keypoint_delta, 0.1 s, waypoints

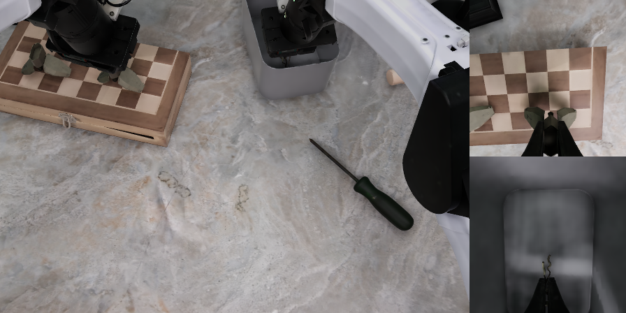R 95 588 490, -7 94 34, 98 0 19, 3. L -158 523 405, 9 96 27, 96 -1 -29, 14. Camera 630, 2 90 44, 100 -2 0

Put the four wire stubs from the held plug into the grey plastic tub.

R500500500504499500495499499 L500504500486501503513501494
